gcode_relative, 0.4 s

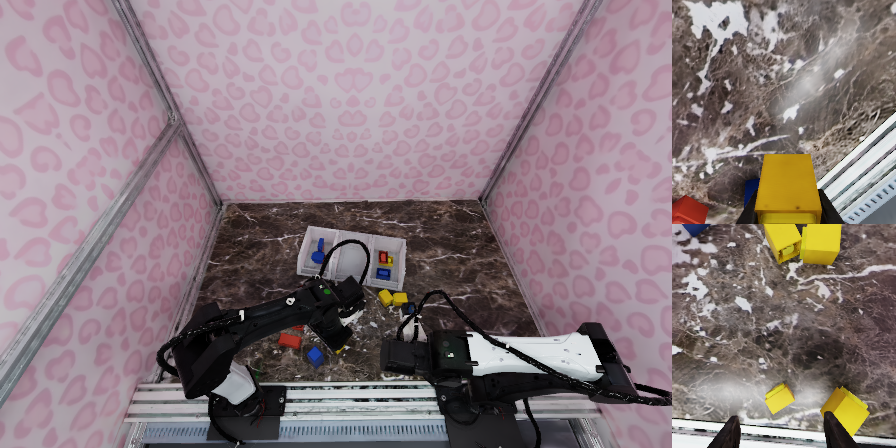R 103 -115 117, 46 7 -89, 11 -99 -2, 52. L 129 67 76, -12 -14 -98, -72 -67 18, 31. Camera -116 58 889, 64 1 -77, -1 -100 -1

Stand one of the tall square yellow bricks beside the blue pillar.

T1 G91 G1 X-23.7 Y-33.1 Z-31.5 A1.5 B12.9 C-25.8 S53.9
T2 G91 G1 X-6.1 Y6.6 Z-22.2 A0.7 B-0.5 C-0.3 S0.0
